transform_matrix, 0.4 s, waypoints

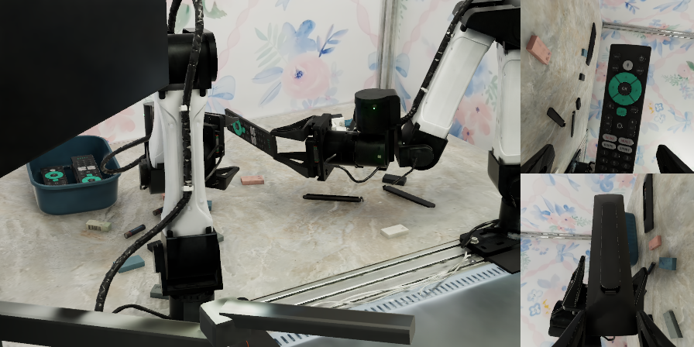R 253 24 146, 77 63 -10, -2 -13 -99, 43. L 322 84 132, 41 -91 -11, 15 -5 99, 84. Camera -829 658 639, 80 -44 -40, -48 -88 1
right matrix: 0.637 -0.021 0.771 0.253 -0.766 -0.133 0.629 0.024 0.090 -0.991 -0.101 0.146; gripper: 0.043
left matrix: 0.900 0.153 0.408 0.322 0.419 -0.053 -0.906 0.084 -0.117 0.987 -0.112 0.132; gripper: 0.084

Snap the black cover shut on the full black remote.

right matrix: 0.606 -0.002 0.795 0.257 -0.795 -0.008 0.606 0.024 0.005 -1.000 -0.007 0.170; gripper: 0.032
left matrix: 0.909 0.008 0.416 0.335 0.416 -0.003 -0.909 0.067 -0.006 1.000 -0.006 0.171
